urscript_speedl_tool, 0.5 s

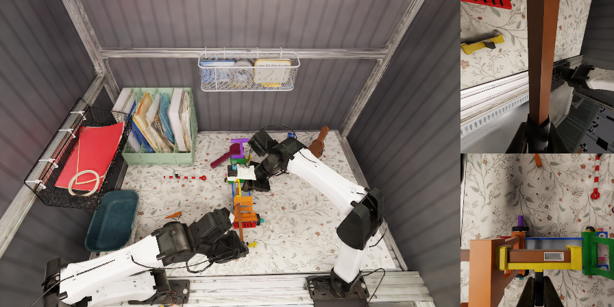R 57 690 397, -47 88 -3, -6 1 100, 7. L 35 699 184, 70 71 4, 71 -70 4, 17. Camera 894, 0 78 63, 100 0 0

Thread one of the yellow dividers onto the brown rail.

speedl(in_tool([0.002, -0.001, 0.000, 0.00, 0.00, -0.01]), a=5) # right
rq_move(169) # right
speedl(in_tool([-0.001, -0.003, 0.002, 0.01, -0.01, -0.01]), a=5) # left
rq_move(255) # left
